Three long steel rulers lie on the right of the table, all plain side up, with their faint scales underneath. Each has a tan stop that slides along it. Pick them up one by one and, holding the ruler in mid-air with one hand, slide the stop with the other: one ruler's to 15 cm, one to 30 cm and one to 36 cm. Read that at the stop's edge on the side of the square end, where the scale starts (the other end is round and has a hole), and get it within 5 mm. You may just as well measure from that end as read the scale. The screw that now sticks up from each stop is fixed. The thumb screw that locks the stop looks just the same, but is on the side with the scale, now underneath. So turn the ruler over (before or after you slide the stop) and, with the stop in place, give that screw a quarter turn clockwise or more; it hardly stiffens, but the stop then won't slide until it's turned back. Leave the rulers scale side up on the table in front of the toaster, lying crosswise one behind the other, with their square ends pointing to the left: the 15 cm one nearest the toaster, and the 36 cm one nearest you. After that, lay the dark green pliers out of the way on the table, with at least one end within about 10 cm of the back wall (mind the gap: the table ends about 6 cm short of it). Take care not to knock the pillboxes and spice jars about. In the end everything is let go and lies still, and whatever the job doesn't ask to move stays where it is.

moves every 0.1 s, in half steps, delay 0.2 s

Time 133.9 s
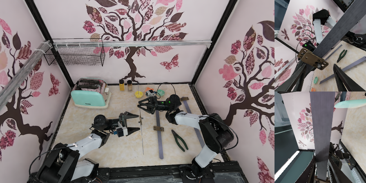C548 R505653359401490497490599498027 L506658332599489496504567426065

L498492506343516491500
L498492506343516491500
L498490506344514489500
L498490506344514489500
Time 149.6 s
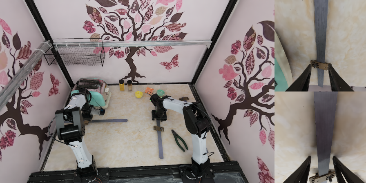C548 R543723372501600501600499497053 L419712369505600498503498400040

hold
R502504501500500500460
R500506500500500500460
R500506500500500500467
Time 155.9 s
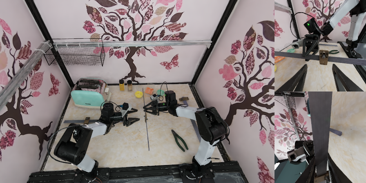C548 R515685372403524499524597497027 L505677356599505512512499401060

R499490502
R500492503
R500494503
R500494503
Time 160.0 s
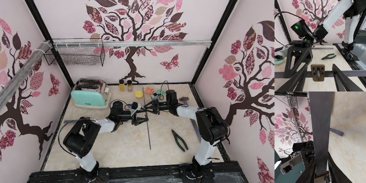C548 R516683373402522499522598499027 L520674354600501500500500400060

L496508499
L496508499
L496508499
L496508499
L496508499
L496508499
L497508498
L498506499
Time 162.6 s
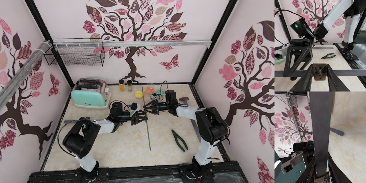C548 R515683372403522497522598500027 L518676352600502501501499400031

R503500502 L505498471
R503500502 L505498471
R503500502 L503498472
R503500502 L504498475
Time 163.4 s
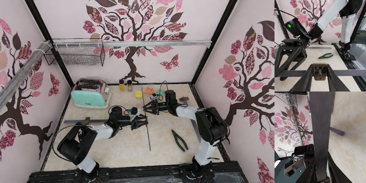C548 R515683372403522497522598500027 L519675346600502501501499400031

L503498490
L502498491
L502498491
L502498491
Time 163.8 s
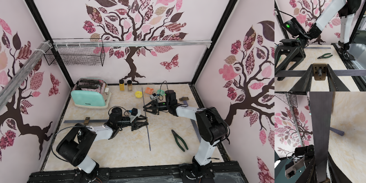C548 R515683372403522498522598499027 L519675344600502501501499400031

L500498493
L501498496
hold
hold
hold
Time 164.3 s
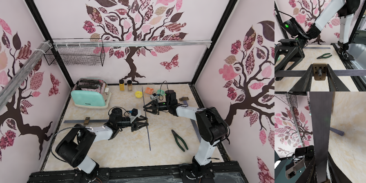C548 R515683372403522498522598499027 L519675344600502501501499400031

L500500500502500501519
L500500500502500501519
L500500500502500501514
R494500495
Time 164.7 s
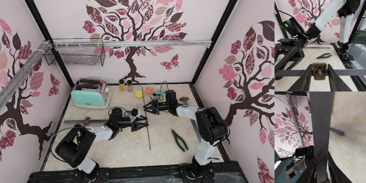C548 R516683373402522499522597498027 L519675343600503500500498400049

R493500492 L500498503
R494500495 L500498503
R497500498 L495496504496500499500
L490496503490498497500
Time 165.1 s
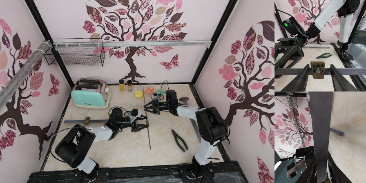C548 R516683373402522499522597498027 L519676343600503500500498400050

L488498503475498496500
L484500501462498496500
L486502502452498496500
L488502503448498496500
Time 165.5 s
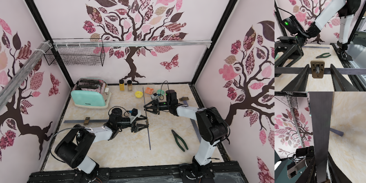C548 R516683373402522499522598498027 L519676343600503501501490400050

L491500506454498495500
L492500504461498495500
L494500505474498495500
L495498506485498496500
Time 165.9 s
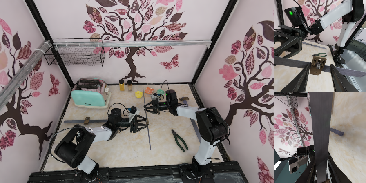C548 R516683373402522499522598498027 L518677343600503501502468405050

R500502497 L495496506492498497500
R498502499 L497496508
L497496508
L497496508
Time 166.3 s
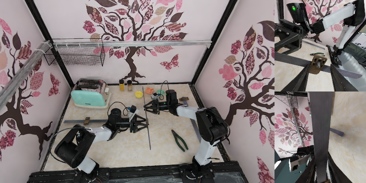C548 R516683373402522499522598499027 L517677343600502502502463407050

L497496508
L499498504
hold
hold
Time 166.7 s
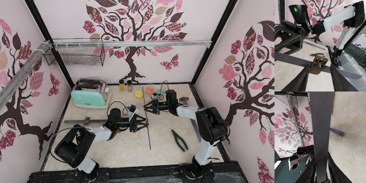C548 R516683373402522498522598499027 L517677344600501503503462408050

hold
hold
L500498500500502500460
L502494501500500500460
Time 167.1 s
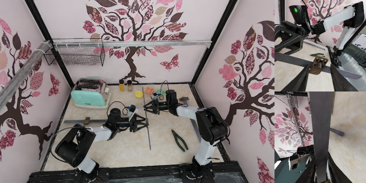C548 R516683373402522498522598499027 L517677344600501502503462408050

L502494501500500500469
L502494501500500500490
L502494501500500500493
L502494501500500500493
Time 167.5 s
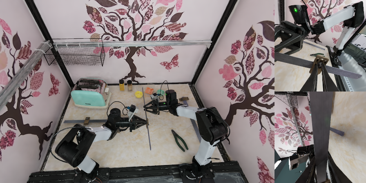C548 R516683373402522498522598499027 L517677343600501502502462408008

L502494501500500500493
L502494501
L502494501
L502494501
L502494501
L502494501
L500496500
L500496500
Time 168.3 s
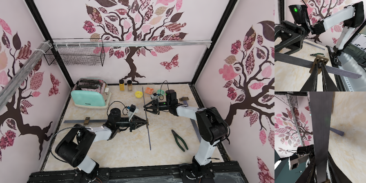C548 R516683373402522498522598499027 L517677344600501502502461408008

L500496500
L500496500
L500496500
L500496500
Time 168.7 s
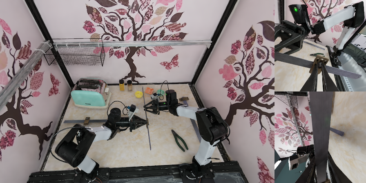C548 R516683373402522498522598499027 L517677344600501502502461408008

L500496500
L500496500
L500496500
L500496500
L500496500
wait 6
L500498500530502500493
L500498500559504502493
L500498500598506504493
L500498500625508505493
L500498500644508507493
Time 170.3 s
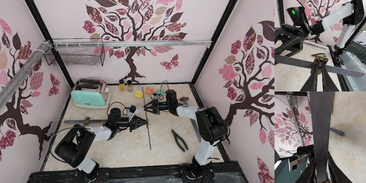C548 R516683373402522498522598499027 L517677344600502501502474404008

L500498500654510507493
L501496498658510507493
L501498498661510507493
L501498498661510507493
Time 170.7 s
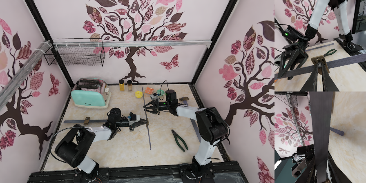C548 R516683373402522498522598498027 L517677344600506500498537407008

L501498498661510507493
L500498497645510508493
L500498497631508507493
L500500497589506505493
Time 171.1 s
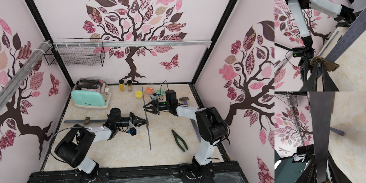C548 R515683372402522497522598499027 L517677344599510501491593465008

L500500497555504504493
L500500497529504502493
L500502497514502501493
L501502498507502500493
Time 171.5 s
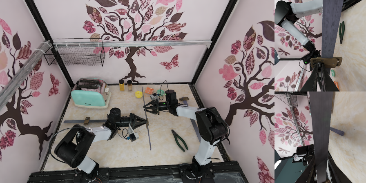C548 R515683372402522497522598498027 L517677344599512503488599499008

hold
hold
hold
hold
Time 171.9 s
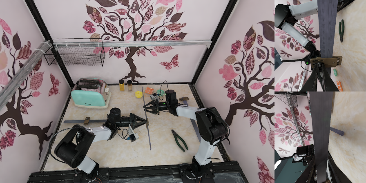C548 R515683372402522497522598498027 L517677344599512503488599504008

L501502498500502500540
L501502498500502500540
L500504497497502500540
R500496493 L498510499495500504520
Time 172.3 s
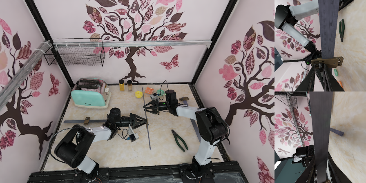C548 R515684373403523499523597498027 L517677344599511503488599506032

R500496493 L498512499493500502513
R500496493 L500512500493500502500
R499496492 L500512500493500502500
R499496492 L500510500495500504500
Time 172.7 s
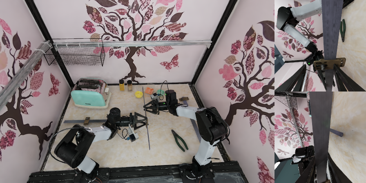C548 R515684373403523500523597499027 L517676344599511502489599507065

R500496493 L500510500495500504500
R501498496 L498512506493500502500
R501498496 L496512515492500501500
R500498497 L496518532490500500500
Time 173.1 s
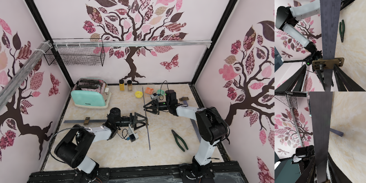C548 R515683373403523499523597499027 L517677344599512502488599505065

R500500497 L493522545490498500500
L494516541493498500500
L499510532
L502504527
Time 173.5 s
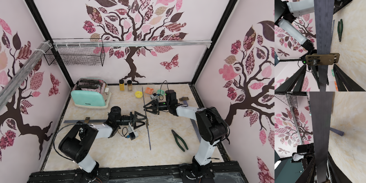C548 R515683373402522498522598499027 L516680348599513502487599499065

L504506528
L502508524
L507504518
L511498511
